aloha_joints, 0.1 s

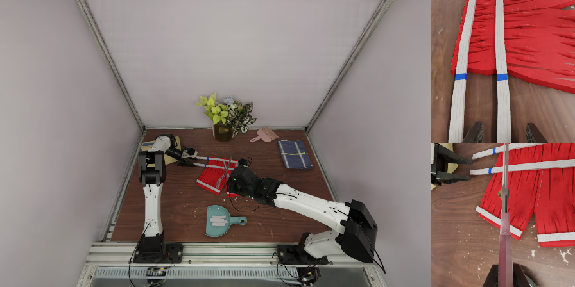R joints 53 85 61 -26 10 58, 259 0 163, 52 41 -75, 0 -88 -48, 9. L joints 2 147 118 -74 52 113, 454 190 33, -10 -80 -59, -98 19 -9, 36. Camera -98 64 895, 63 0 -78, 0 -100 0
[0.031, 2.561, 2.055, -1.290, 0.916, 1.966, 0.38, 0.934, 1.478, 1.069, -0.461, 0.178, 1.019, 0.10]

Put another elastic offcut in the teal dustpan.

[0.029, 2.576, 2.029, -1.237, 0.911, 1.960, 0.38, 0.934, 1.478, 1.069, -0.461, 0.178, 1.019, 0.00]
